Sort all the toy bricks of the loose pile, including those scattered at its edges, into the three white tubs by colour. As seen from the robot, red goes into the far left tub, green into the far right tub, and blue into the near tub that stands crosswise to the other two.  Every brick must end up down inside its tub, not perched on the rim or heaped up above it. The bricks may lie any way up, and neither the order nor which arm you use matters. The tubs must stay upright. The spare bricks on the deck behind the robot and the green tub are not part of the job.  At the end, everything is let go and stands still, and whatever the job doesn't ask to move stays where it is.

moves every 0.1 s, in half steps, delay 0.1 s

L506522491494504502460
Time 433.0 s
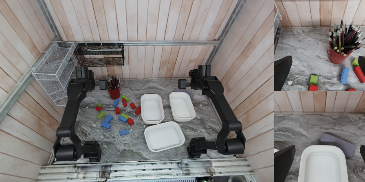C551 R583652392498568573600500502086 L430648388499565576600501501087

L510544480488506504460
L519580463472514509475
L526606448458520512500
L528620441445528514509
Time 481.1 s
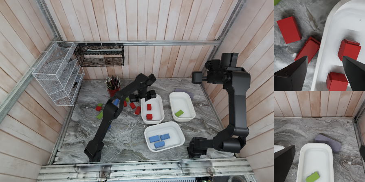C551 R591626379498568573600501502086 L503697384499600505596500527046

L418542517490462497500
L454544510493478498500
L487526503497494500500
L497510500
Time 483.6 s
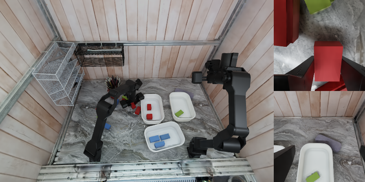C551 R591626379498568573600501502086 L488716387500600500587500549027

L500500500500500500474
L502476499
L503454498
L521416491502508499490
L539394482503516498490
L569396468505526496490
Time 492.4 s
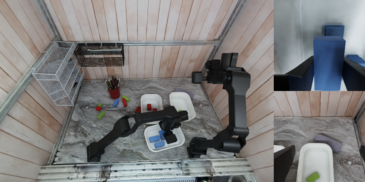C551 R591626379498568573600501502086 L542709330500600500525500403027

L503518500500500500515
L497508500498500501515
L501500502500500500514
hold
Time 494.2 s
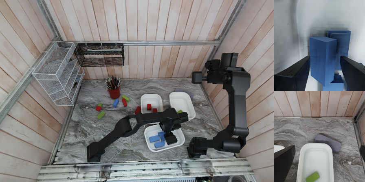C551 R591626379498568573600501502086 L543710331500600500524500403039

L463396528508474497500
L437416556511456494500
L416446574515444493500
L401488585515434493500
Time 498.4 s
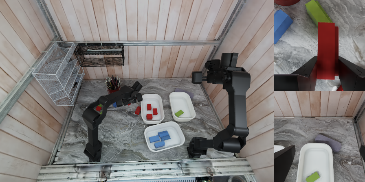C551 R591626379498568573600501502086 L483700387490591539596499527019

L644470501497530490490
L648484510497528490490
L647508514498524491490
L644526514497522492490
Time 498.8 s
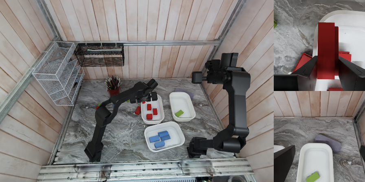C551 R591626379498568573600501502086 L512695387504593537600493507019

L612556512498516494490
L580578509499512496490
L540572507
L515548506
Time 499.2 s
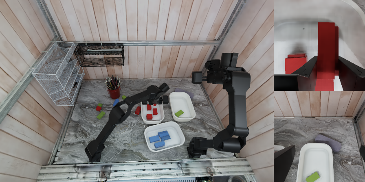C551 R591626379498568573600501502086 L532708388510593535599490496019

L501520502500500500515
L501506502500500500515
L501500502502500499514
hold
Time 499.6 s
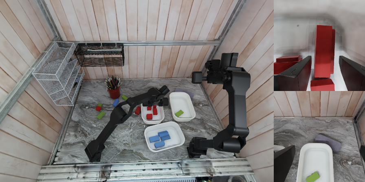C551 R591626379498568573600501502086 L533713388510593534599490496034

hold
L500496503
L501496502
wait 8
L496474501
L491450502500498500500
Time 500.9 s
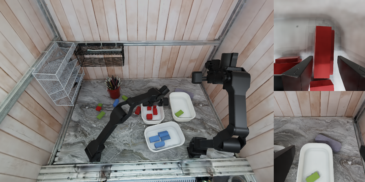C551 R591626379498568573600501502086 L533712389511593535599490496032

L464436509500522513500
L437438516498548527500
L426460519495566534505
L429474516494570532505
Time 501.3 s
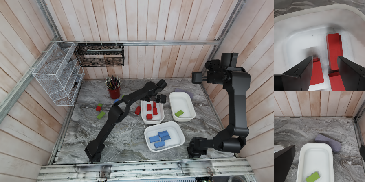C551 R591626379498568573600501502086 L525700391507594532597501475033

L435486514495574529500
L438490514495576529500
L441496515492576526500
L443498514489576526500
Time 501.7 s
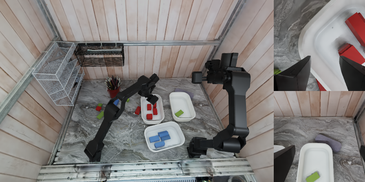C551 R591626379498568573600501502086 L512697395503597525570515431037

L444498512490574523500
L445498514490574520500
L445500514489576518500
L443502514487576515500
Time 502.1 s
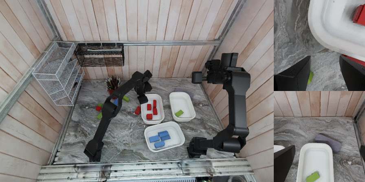C551 R591626379498568573600501502086 L502696398500599516524516404037

L438504514487576513500
L438504514487574510500
L434508515488574507500
L428512517488572507500
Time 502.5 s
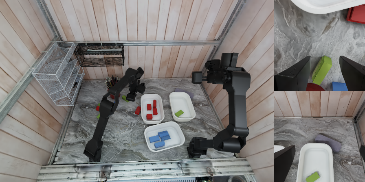C551 R591626379498568573600501502086 L490697401500600507471507405037

L439524516490556503500
L454534512491542502500
L479524506496520501500
L492508503500508500500
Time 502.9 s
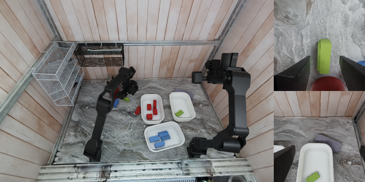C551 R591626379498568573600501502086 L479702404500600500439500421037

hold
hold
hold
hold
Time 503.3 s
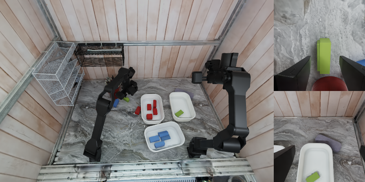C551 R591626379498568573600501502086 L479702404500600501438500422037

L502530499
L500560500
L502566499
L501554502
L501528502500498500463
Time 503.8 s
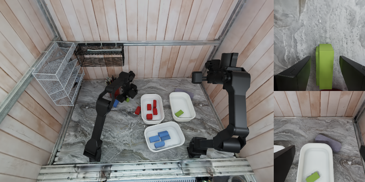C551 R591626379498568573600501502086 L479712404500600500438500422037

L500512500500498500463
L498500501500500500478
L500500500500502500482
L500500500500500500482
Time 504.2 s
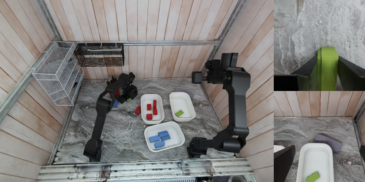C551 R591626379498568573600501502086 L479714404500600500439500421019

L500502500500500500482
hold
hold
hold
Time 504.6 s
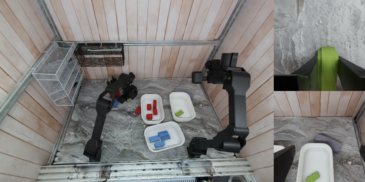C551 R591626379498568573600501502086 L479714404500600501438501421019

hold
L502472499
L502442499
L522402496508492497490
L544378492514482492490
L584390489524476482490
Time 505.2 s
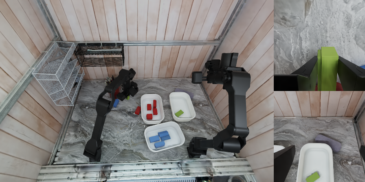C551 R591626379498568573600501502086 L482701403502600503441503419019

L611414484529476475490
L633450479522474473490
L640470479514470472490
L643488479509466466490
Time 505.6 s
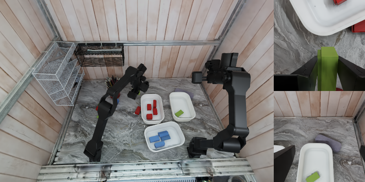C551 R591626379498568573600501502086 L505686400515597521459525412019

L645494480510464457490
L645498480506464452490
L647494478504464449490
L645494480497466447490
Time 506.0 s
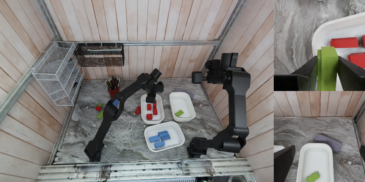C551 R591626379498568573600501502086 L533685396535588532491538408019

L645494480493468448490
L644494481492474446490
L644492478494478442490
L619512482492484453490
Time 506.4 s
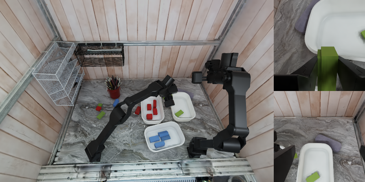C551 R591626379498568573600501502086 L562684392557572539524531408019

L595528486489488466490
L556566495487490483490
L532596496486492491490
L510582500490496497490
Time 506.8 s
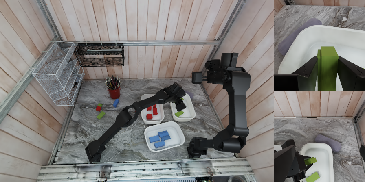C551 R591626379498568573600501502086 L579693389567562540537518409019

L503558500
L501520502503500500515
L501508502502500499515
L500500500500500500514
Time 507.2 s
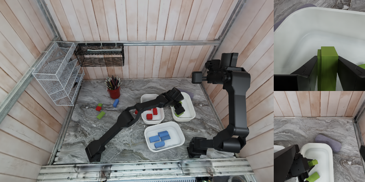C551 R591626379498568573600501502086 L579704389567563539538515409028

hold
hold
hold
hold
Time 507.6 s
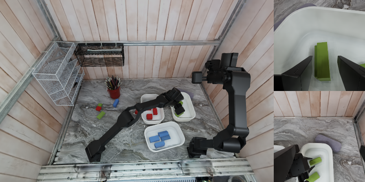C551 R591626379498568573600501502086 L579704389567563539538515409032

L477486490
L454470480
L414460473500496500500
L379460474497492500500
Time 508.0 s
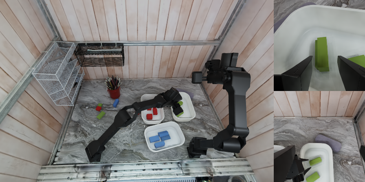C551 R591626379498568573600501502086 L573700386567564539539515409032

L358482482494486502505
L354490490494484502505
L354502496493482500500
L352508500494480499500
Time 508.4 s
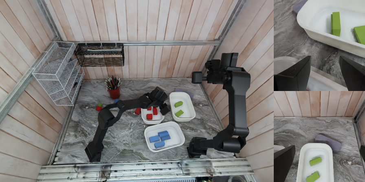C551 R591626379498568573600501502086 L545695383562565543547513413037

L352510504494478499500
L352512504493476500500
L352512504492472499500
L352512504492470499500
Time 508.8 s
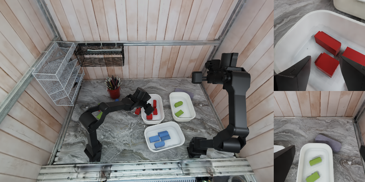C551 R591626379498568573600501502086 L515697384555567550560509421037

L352510504493468498500
L352510504493466498500
L352512504493462498500
L352512504493460498500
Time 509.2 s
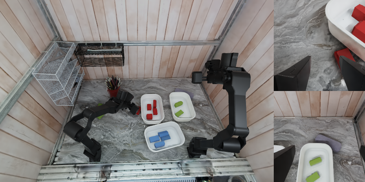C551 R591626379498568573600501502086 L485698385543569558577505437037

L352520504495458496500
L354526503495456496500
L396534502496468498500
L434538503499480498500
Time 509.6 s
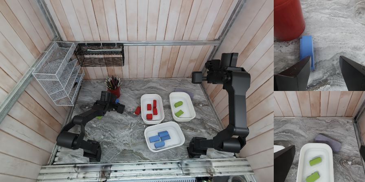C551 R591626379498568573600501502086 L456703386526571565592501461037

L473526501500492500500
L491508502
hold
hold
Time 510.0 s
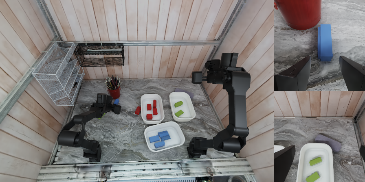C551 R591626379498568573600501502086 L451707386523571567595500467037

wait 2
L504510509
L507520522500498500500
L513532533
L513538540
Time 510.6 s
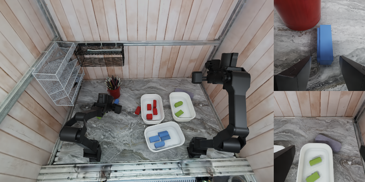C551 R591626379498568573600501502086 L452710389522571566595501468037

L511530532502502499500
L507520520
L503508510500500500463
L502504503500500500463
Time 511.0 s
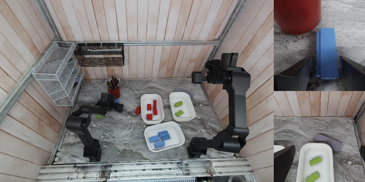C551 R591626379498568573600501502086 L453715394523571567595500467030

L501500502500500500478
L502502499500500500482
L500502500500500500482
L500500500500500500482
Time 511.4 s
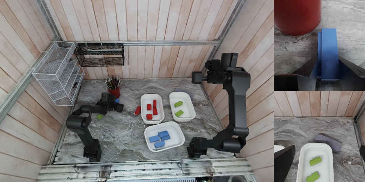C551 R591626379498568573600501502086 L454715394523571567595500467019

hold
hold
L503484480
L502468460499502498490
L535456431494514502490
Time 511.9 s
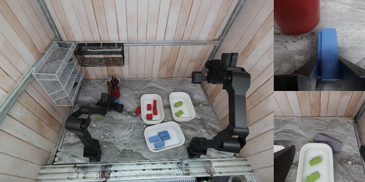C551 R591626379498568573600501502086 L454713392523571567594500467019

L564454409489526506490
L588456398486534511490
L592460400485538514490
L596460404485540519490
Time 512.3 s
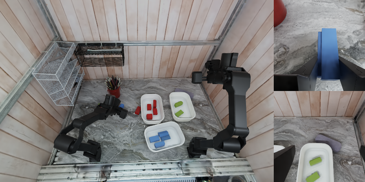C551 R591626379498568573600501502086 L467704374531577556587501450019

L596462404484544522490
L596462404487546525490
L596462404489546526490
L597462403492548526490
